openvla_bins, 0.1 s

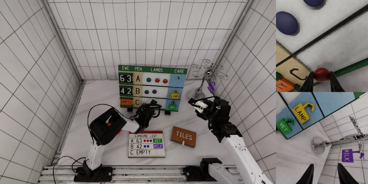R 361 63 786, 1 -41 91, 49 -79 -36, 44. L 50 99 963, 9 -48 88, 83 52 20, 28. Camera 885, -1 -65 -76

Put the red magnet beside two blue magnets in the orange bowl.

128 128 128 128 128 128 120 117 132 122 111 126 133 57
